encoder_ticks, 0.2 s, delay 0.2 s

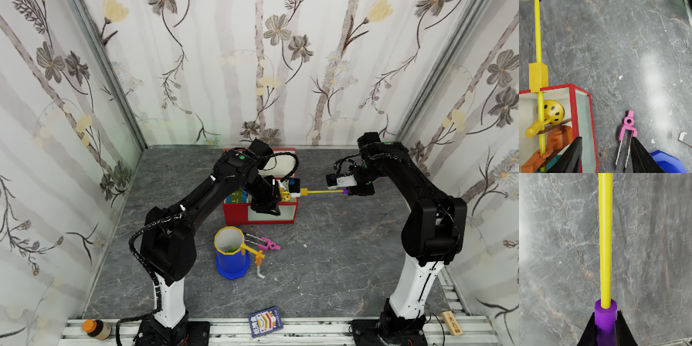R joints 4 112 100 -67 -6 -88, 415 -259 134, 16 12 -98, 99 2 17, 15. L joints -32 109 102 -65 30 59, 318 8 191, -3 -55 -83, -99 12 -4, 47. Camera -123 75 891, 63 -2 -77, -1 -100 1
2090,3322,3182,1284,1976,1047,15,1679,3287,3212,1312,2387,2722,47

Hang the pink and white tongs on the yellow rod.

2090,3322,3182,1284,1976,1048,1,1563,3325,3249,1214,2148,2699,38
